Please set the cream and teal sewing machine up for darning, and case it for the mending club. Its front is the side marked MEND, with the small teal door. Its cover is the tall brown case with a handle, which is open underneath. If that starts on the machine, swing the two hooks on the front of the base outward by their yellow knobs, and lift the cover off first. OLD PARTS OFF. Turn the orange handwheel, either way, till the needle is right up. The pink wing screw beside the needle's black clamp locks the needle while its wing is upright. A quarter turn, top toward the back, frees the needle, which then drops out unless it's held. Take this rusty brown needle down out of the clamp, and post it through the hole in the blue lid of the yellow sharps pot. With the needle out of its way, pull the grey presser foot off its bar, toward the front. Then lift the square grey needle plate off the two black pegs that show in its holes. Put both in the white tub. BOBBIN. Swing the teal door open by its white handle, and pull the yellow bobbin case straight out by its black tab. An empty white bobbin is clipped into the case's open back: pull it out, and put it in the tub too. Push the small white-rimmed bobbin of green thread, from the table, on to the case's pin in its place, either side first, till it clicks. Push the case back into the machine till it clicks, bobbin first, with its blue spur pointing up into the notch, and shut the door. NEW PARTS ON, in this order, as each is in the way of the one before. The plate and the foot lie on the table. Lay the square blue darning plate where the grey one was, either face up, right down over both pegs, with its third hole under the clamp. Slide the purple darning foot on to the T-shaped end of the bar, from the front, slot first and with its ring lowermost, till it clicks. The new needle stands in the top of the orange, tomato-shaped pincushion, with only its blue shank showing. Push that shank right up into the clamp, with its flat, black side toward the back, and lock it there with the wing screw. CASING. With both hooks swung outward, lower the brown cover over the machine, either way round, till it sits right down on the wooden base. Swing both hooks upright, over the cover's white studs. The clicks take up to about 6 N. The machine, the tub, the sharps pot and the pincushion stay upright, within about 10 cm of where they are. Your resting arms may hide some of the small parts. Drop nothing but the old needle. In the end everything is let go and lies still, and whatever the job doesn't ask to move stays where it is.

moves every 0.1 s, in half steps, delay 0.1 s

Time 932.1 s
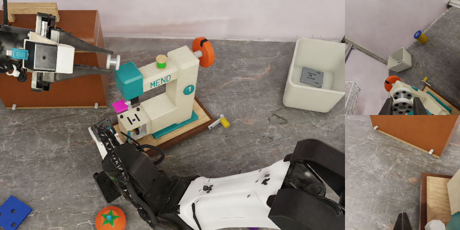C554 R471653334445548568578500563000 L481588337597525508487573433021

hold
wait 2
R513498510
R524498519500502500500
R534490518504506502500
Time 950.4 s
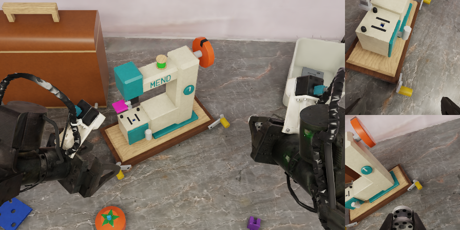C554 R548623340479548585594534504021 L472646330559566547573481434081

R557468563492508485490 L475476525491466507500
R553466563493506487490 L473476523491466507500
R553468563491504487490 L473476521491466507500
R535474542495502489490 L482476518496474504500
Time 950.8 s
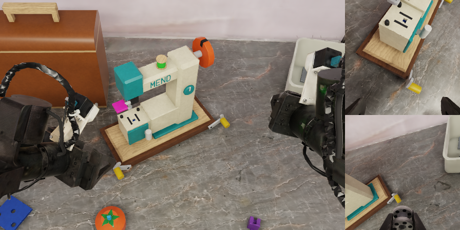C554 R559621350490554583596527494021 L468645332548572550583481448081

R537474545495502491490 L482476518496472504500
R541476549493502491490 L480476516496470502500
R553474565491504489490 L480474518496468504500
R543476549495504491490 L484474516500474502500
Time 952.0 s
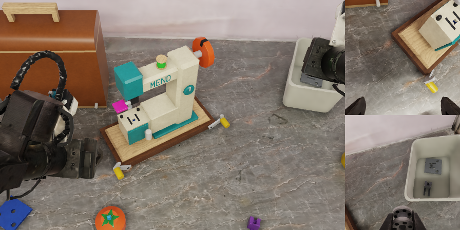C554 R581617376507564576597513480021 L460645331523581554597482486081

R545496544493504491490 L481482506498472502500
R549498546491504489490 L478486501498468502500
R561496562491508487490 L474490495496466504500
R549498546493506489490 L480488500498472502500
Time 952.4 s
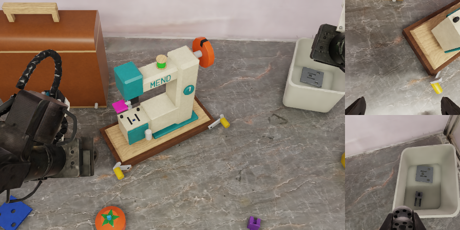C554 R588618384511567574597509477021 L458646329515583553598482499081

R549504542493506489490 L474488497498468504500
R553506543491506489490 L471488493496464504500
R555502549493508489490 L471490491496466504500
R555504547495508489490 L464492484493460505500
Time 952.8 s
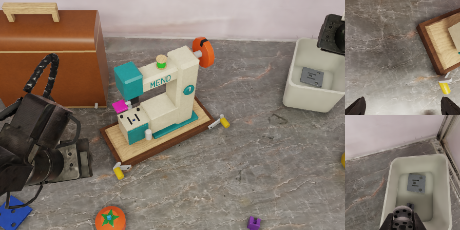C554 R595620392515568572597505475021 L455647327507586551598484514081

R550508540495506489490 L458496477493454507500
R537500528497504490490 L451496468491448509500
R526496515499504492490 L446498463491444509500
R516492504499504494490 L440498459489442511500
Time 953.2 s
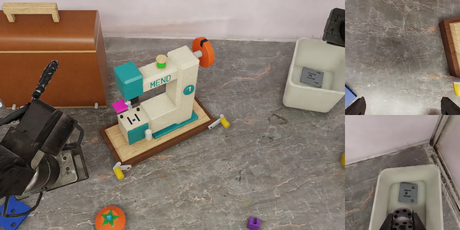C554 R600622397518569570596502473021 L450648322494589545593488535081

R510488503 L439500457489442511500
R510488503 L437500452488442513500
R510488503 L435502450488442513500
R508490503 L436502448490442513500
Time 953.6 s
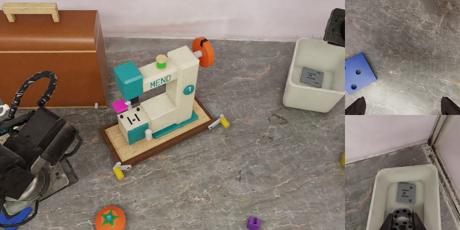C554 R601620397520568570596501472021 L442650314480592535579494562081

R506498501 L436502446490442513500
R504504500 L439504453492444513500
R502506500 L443508457495448511500
L447518472497460512500
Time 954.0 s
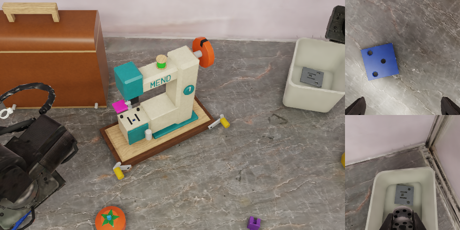C554 R601621398521569570596500472021 L437651309472592528563496577081

L452526480497470510500
L459528489497480510500
L468522494499486510500
L474518497499492510500
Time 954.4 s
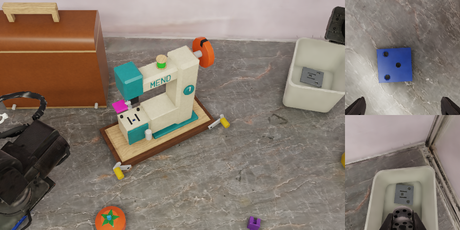C554 R601621397521569569596500472021 L433654307469592524553496585081

L474518495495496511500
L471518493493496511500
L471520491490498513500
L473518489490500513500
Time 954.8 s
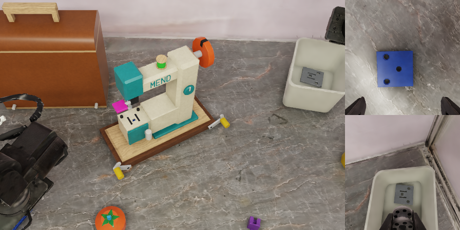C554 R602621397521569569596500472021 L432657308468592523551496586081

L477514489490502513500
L479510489493502511500
L479506489493502511500
L479506489493502511500
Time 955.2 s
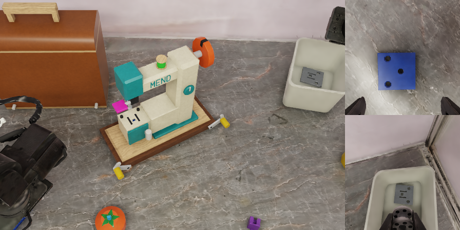C554 R602621397521569569596500472021 L431658308468592523551497586081

L479504489493502511500
L481504490493502511500
L483504490493500511500
L487502492495500509500
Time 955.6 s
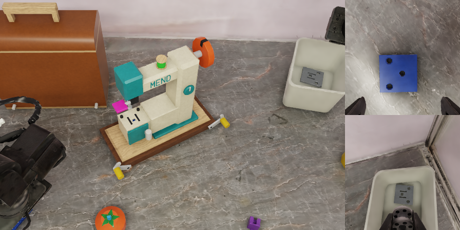C554 R602621397521569569596500472021 L430658308466591522551498586081

L491502493495500505500
L495500495
L496500496
hold
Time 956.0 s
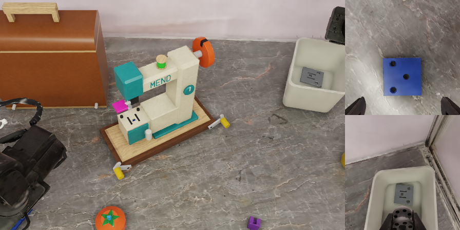C554 R602621397521569569596500472021 L429658307464591521551501586081

hold
hold
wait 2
R497526494489498505490 L503512506504498498500
R495556487477498507490 L506526515506498497500
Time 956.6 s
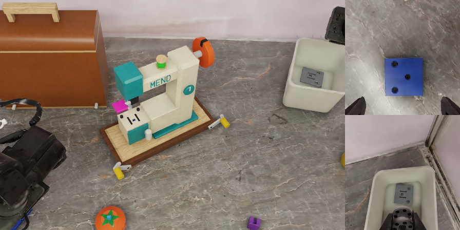C554 R602621397521569569596500472021 L429658307463591520551502586081

R495586487467498510490 L506536517506498497500
R496616485458498513490 L504538521509498495500
R492608483462498512490 L505524523511498495500
R494602483464498512490 L501524524511498495500
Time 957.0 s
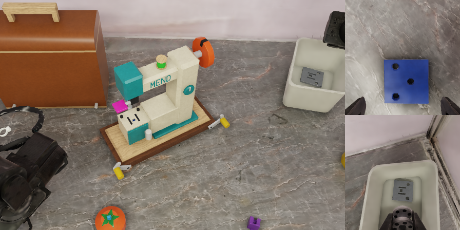C554 R602631398519577560596499472021 L428664306463591519550502586081

R493590489469500510490 L499526526509500495500
R498586502475500509490 L492532515502500498500
R498596502475500509490 L491532509500502500500
R498604500473500511490 L497520510
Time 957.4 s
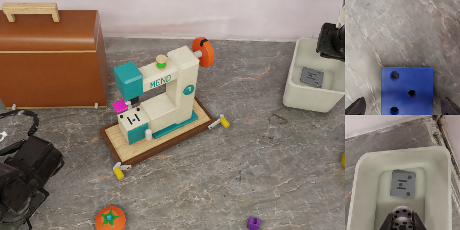C554 R603641400517583553596499472021 L426669307462591518549503587081

R500604500473500511490 L503510510
R500594502477500509490 L507502513
R498588500479500508490 L505502511
R495578493483500508490 L505502509
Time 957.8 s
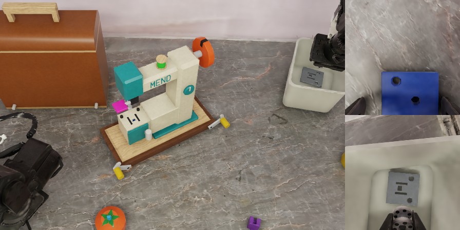C554 R604652403515587547596499472021 L425670307462591518550503587081

R493572489485500506490 L505502509
R492556485487500507490 L505502507
R494544485489500505490 L504502504
R494538485491500505490
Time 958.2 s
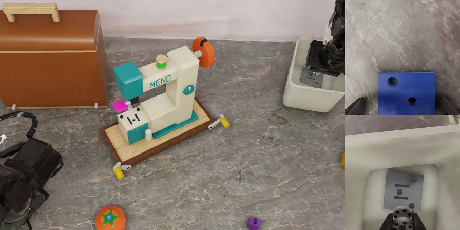C554 R604657404514588545596499472021 L426670308463591520550502586081

R492538485489500505490
R492538483489500505514
R492540481489500505512
R492538481489500505509
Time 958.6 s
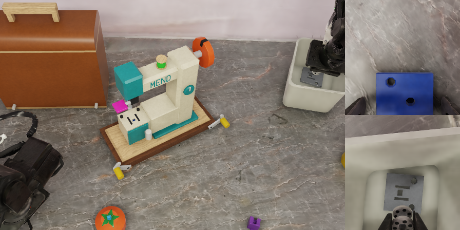C554 R604657403514588545596499472032 L426670308463591520550501586081

R494532485492500503500
R497518494
R498506496
R498474496506500499500
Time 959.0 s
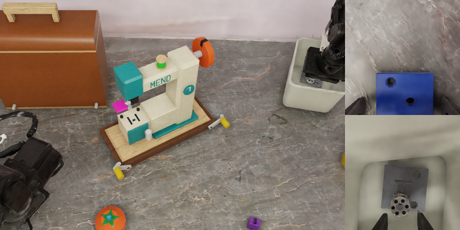C554 R603662402513590542596499472032 L426670308463591520550501586081

R499448494512500497500
R497414488519500494500
R497364494529500491500
R499356510533500492500
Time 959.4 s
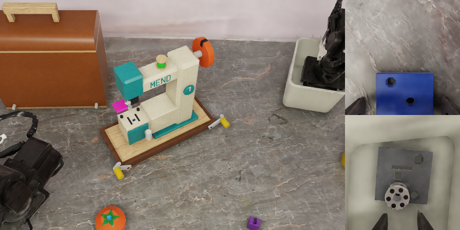C554 R603664396512591539596499472032 L426670308463591520550501586081

R502376520531500492500
R502390514529500491500
R500396502527500491500
R498400498523502493500
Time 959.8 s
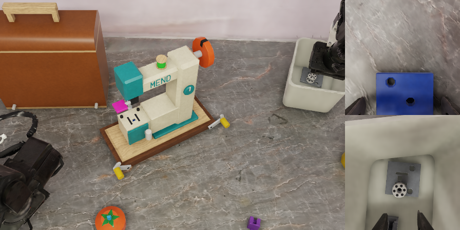C554 R603653397514587548596500472032 L426670308463591520550501586081

R501370508533502490500
R502356516540502487500
R501358512540500487500
R501382512534500488500
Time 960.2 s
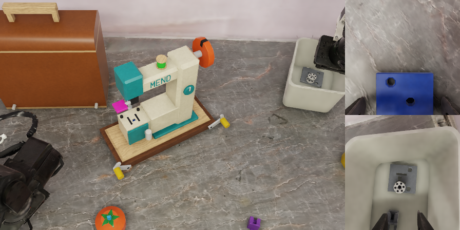C554 R603641397516581556596501471032 L426670308463591520550501586081

R499392512530500487500
R497404508528500487500
R497406506526500487500
R495404505525500489500
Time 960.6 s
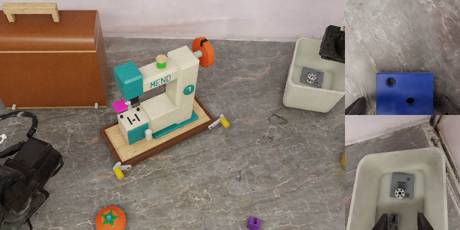C554 R603636397518577562596501471032 L426670308463591520550501586081

R495400507525500489500
R495412507523500489500
R496416504521500490500
R494420501519498490500
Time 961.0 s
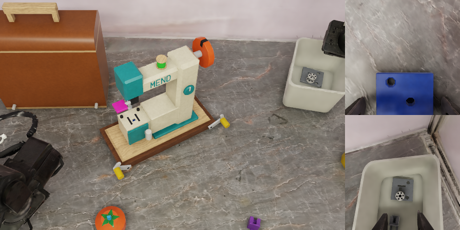C554 R603631398519574565596501471032 L426670308463591520550501586081

R494418501519498490500
R494414499521498490500
R494418499521498490500
R494424501519498490500
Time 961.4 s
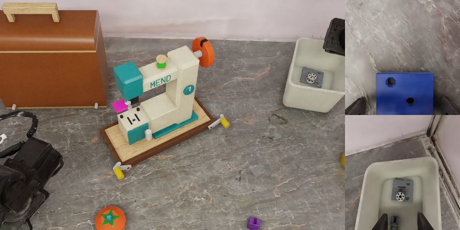C554 R603629397519573566596502471032 L426670308463591520550501586081

R494430503517498490500
R493434505517498490500
R493434505517500492500
R494434503517500492500
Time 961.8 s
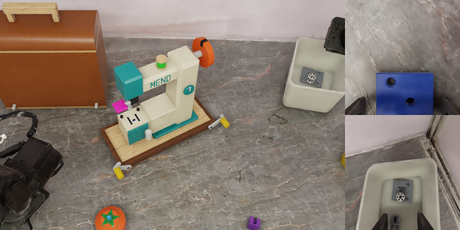C554 R603626397520571568596501471032 L426670308463591520550501586081

R496438504515500492500
R500456504511500493500
R504482502
R504504502
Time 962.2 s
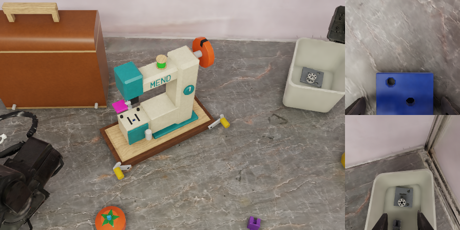C554 R602619397522565572596500471032 L426670308463591520550501586081

R502508502
R500508502
R500508502
R500508502
R500508502
R500508502
R500508502
R500508502
R500508502
R493498475494500501500 L500502498
R484488446492500503500 L500504500
R484488446492500503500 L500504498
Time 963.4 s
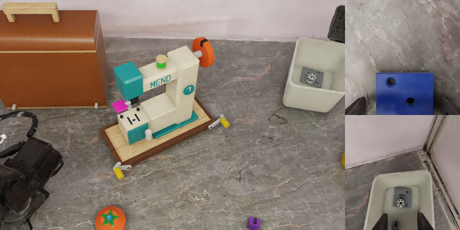C554 R602620396522567571596499471032 L426670308463591520550501586081

R481490423485500504517 L500504498498500500491
R482490411481500508517 L500504498498500500491
R484500414479500510510 L500504498498500500482
R472518414472500513500 L495492487494500503482
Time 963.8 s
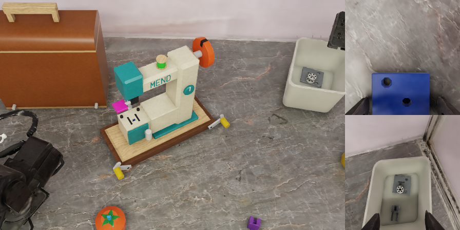C554 R600618386520573566596499472049 L426670309464591521550500586063

R460536415468500518500 L492480481492500503482
R500500500500500500500 L500500500500500500486
R500500500500500500500 L500500500500500500486
R505490509 L500500504502500500491
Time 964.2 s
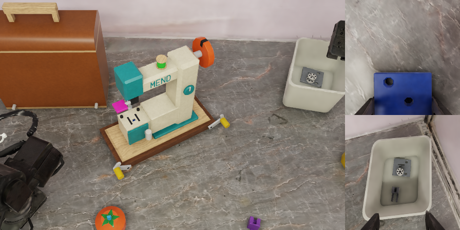C554 R598620383519576562596499472049 L426670309464591520550501586057

R504496502 L500500502500500500491
R504498500 L498500500500500500491
R504496500
R497496492 L498492500
R494494485 L498488500
R490492479 L500482502
R489492475 L500478504
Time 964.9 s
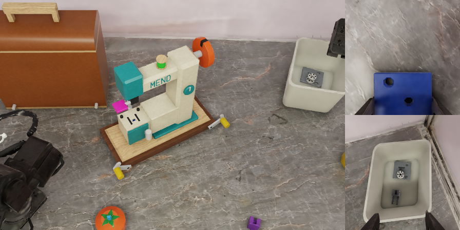C554 R598621383519577561596499472049 L426670309464591520550501586057

R485486470 L500474504
R485480470 L500472504
R487478470 L497468506
R489480473 L497466510506500503490
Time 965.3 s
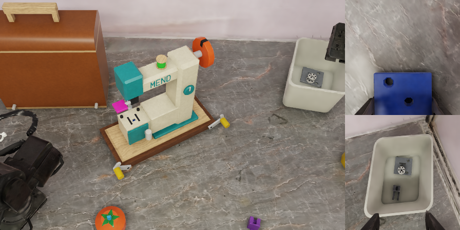C554 R596620380518577561596499473049 L427669307466592517550503586057

R492484479 L496468516507500505490
R496488483 L496470520509500505490
R498488486 L496472520511500505490
R498490486 L496474520511500505490
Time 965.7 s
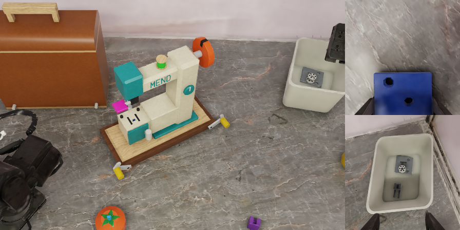C554 R596620379518577561596499473049 L427669307466593516551503586057

R498488486 L496474520511500505490
R498488486 L494476517511500505490
R497488490 L492482513509500505490
R499490494 L493490507505500505490
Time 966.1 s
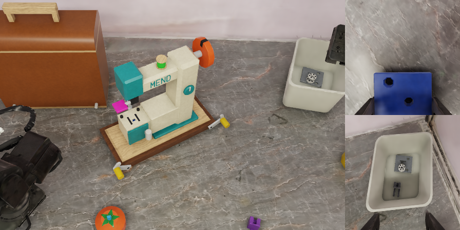C554 R596619378519576562596499472049 L427666309466592520550500586057

L496496504
hold
R500504500
hold
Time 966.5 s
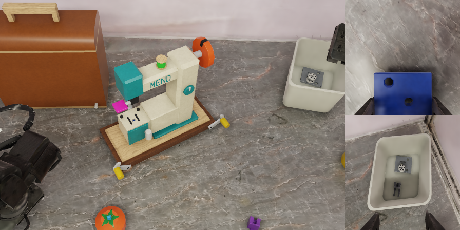C554 R596618377519576562596499472049 L426665309464591521550500586057

hold
R493516475488500503500 L501484494496498500490
R486530448477500505500 L499470488492498499490
R484536434471500505500 L498464486490498499490
R471542418467500510500 L501464492494502497490
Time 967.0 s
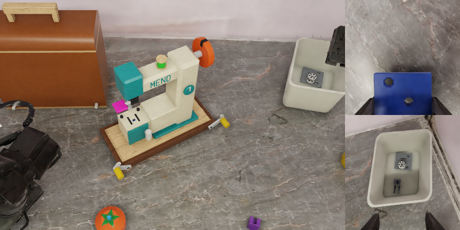C554 R595621374518579558596499472049 L426661310463591520550501586057

R462540415464500512500 L506468497496508498490
R456544412464502514500 L510472503500510496490
R457542404458502515500 L516476516501522494490
R462542397454504517500 L523480527503534494490
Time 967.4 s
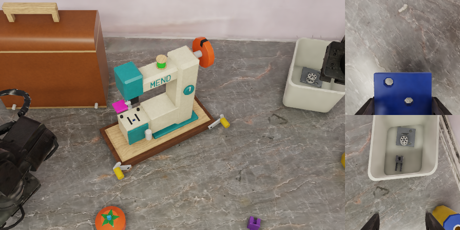C554 R589625364515587547596499472049 L427656311464591523553499585057

R472532412462504514500 L523488525501534494490
R476526427463506510500 L527494527501540494490
R479520439463508508500 L532496534501546492490
R456520445466508500500 L534498540503550492490
